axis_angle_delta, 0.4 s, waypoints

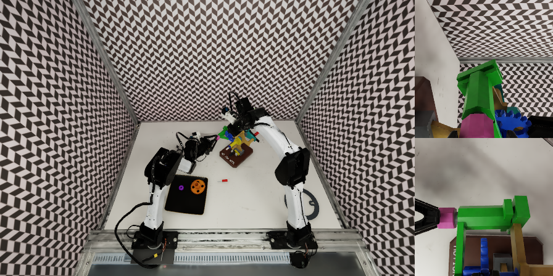R 487 -53 191, 39 38 -84, 70 -71 1, 5. L 484 25 125, 67 -74 0, 0 0 100, 34. Camera -120 56 881, 63 1 -78, 0 -100 -2

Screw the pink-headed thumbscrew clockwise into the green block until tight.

right position: 0.2 0.1 0.1; rotation: 0.39 -0.92 0.01 0.7; gripper: 0.0
left position: 0.4 -0.4 -0.4; rotation: 0.47 0.88 0.08 1.2; gripper: 3.4
